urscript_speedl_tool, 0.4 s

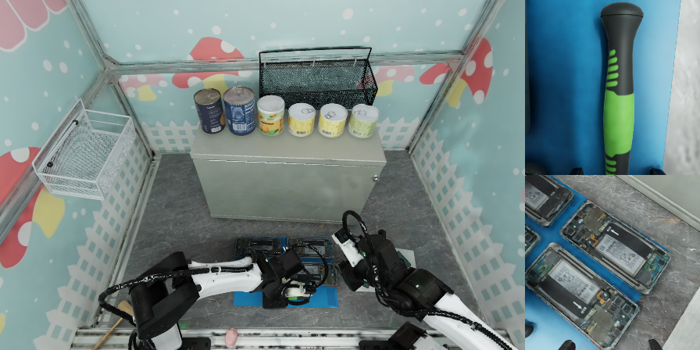R 200 755 294, -36 75 55, 83 0 56, 41. L 29 892 237, 21 98 0, -2 0 -100, 35. Camera 908, -2 78 62, 100 3 0

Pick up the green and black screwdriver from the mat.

speedl(in_tool([0.000, 0.000, 0.000, 0.00, 0.00, 0.00]), a=5) # right
rq_move(145) # right
speedl(in_tool([-0.001, 0.000, 0.005, 0.00, 0.01, 0.00]), a=5) # left
rq_move(255) # left
